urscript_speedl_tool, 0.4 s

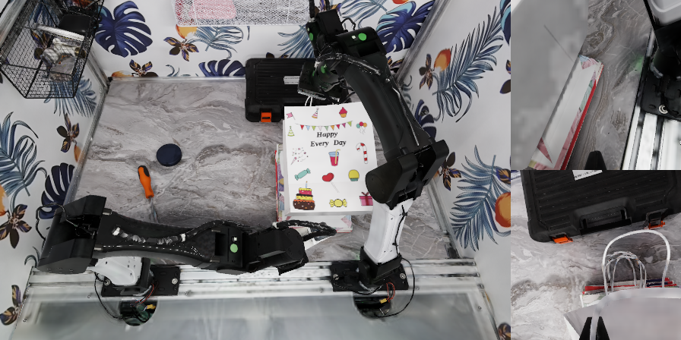R 147 566 560, -10 89 44, 97 19 -17, 2. L 118 692 204, 68 63 36, 34 17 -93, 0. Camera 837, 0 87 50, 100 0 0

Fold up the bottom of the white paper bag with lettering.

speedl(in_tool([-0.007, 0.004, 0.021, -0.02, -0.04, 0.01]), a=5) # right
rq_move(255) # right
speedl(in_tool([0.000, 0.000, 0.000, 0.00, 0.00, 0.00]), a=5) # left
rq_move(255) # left
